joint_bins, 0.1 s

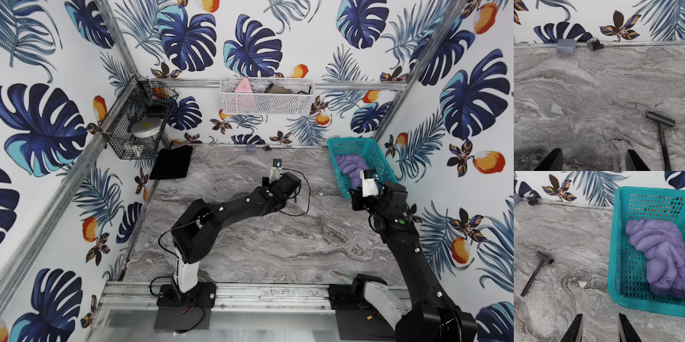R joints -8 55 41 -16 -15 -10, 330 -311 205, 86 12 -50, 15 -99 1, 27. L joints -51 109 80 -14 -43 -30, 402 -6 167, 87 1 -50, -1 -100 -3, 47. Camera -125 63 881, 63 0 -78, 1 -100 1

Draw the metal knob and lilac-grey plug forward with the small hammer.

128 128 128 128 128 128 77 124 134 131 130 126 126 122
